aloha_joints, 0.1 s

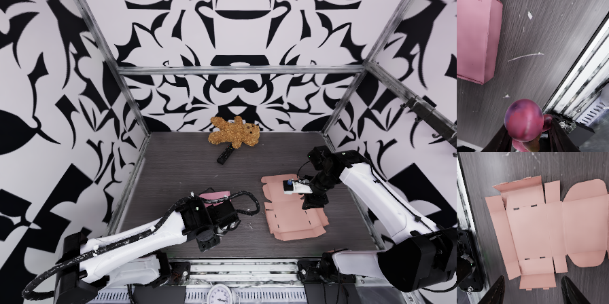R joints 11 81 72 -82 -11 -74, 219 -230 168, -6 19 -98, 99 -9 -8, 60. L joints -64 71 59 -74 -7 3, 104 135 139, 11 1 -99, -91 -40 -11, 40. Camera -48 65 802, 62 -1 -78, -1 -100 0
[-1.124, 1.245, 1.025, -1.290, -0.120, 0.051, 0.42, 0.186, 1.410, 1.264, -1.436, -0.198, -1.290, 0.63]

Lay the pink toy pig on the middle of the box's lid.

[-0.950, 1.334, 1.070, -1.162, -0.091, 0.312, 0.38, 0.186, 1.410, 1.264, -1.436, -0.198, -1.290, 0.64]
